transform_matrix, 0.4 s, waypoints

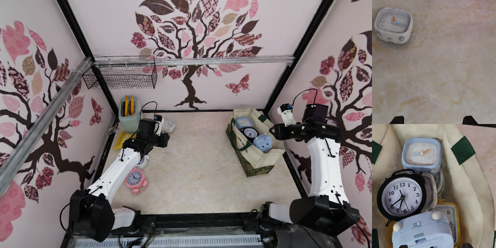R 325 -366 305, 65 12 -75, 16 -99 -2, 45. L 360 171 218, 65 -31 -69, -30 -94 14, 48. Camera -116 60 891, 64 -1 -77, -2 -100 -1
right matrix: 0.742 0.161 0.651 0.325 0.105 -0.987 0.125 -0.366 0.662 -0.024 -0.749 0.305; gripper: 0.045
left matrix: 0.696 -0.302 0.651 0.360 -0.117 -0.943 -0.313 0.171 0.708 0.142 -0.691 0.218; gripper: 0.048

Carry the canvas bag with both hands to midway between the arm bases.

right matrix: 0.773 -0.122 0.623 0.313 -0.099 -0.993 -0.071 -0.407 0.627 -0.006 -0.779 0.303; gripper: 0.044
left matrix: 0.600 -0.619 0.507 0.405 -0.207 -0.733 -0.648 0.001 0.772 0.284 -0.568 0.193
